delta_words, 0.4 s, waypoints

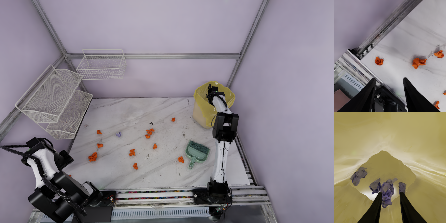R 323 832 655, 12 97 21, 99 -9 -12, 34. L -525 777 258, -15 98 13, 65 0 76, 52. Camera 897, 1 78 63, 100 -2 0

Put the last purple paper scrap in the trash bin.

R left 20 up 167 away 12 tipaway 16 ccw 5 tipleft 6 close 1 L right 0 tipaway 0 open 1
